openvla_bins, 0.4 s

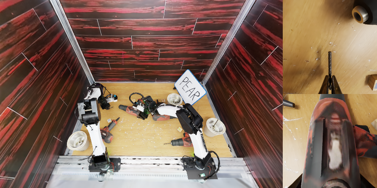R -15 161 989, -59 32 74, 34 -74 59, 68. L -287 122 1017, 16 61 77, 50 62 -60, 4. Camera 897, -1 -63 -78

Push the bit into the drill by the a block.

128 128 128 128 128 128 74 128 129 129 128 128 128 0
